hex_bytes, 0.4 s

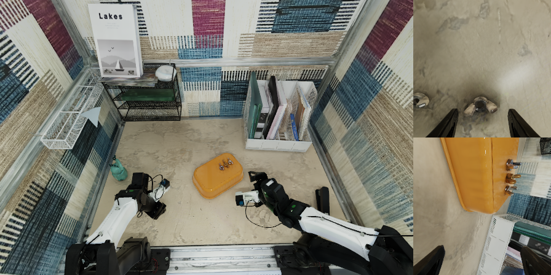R 188 792 376, -30 55 78, -20 -83 51, 88. L -225 858 298, 20 95 22, 80 -2 -60, 61. Camera 891, -1 78 62, 100 1 0

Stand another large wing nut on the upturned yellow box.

8008008008008008000117E87FF85280580680150A
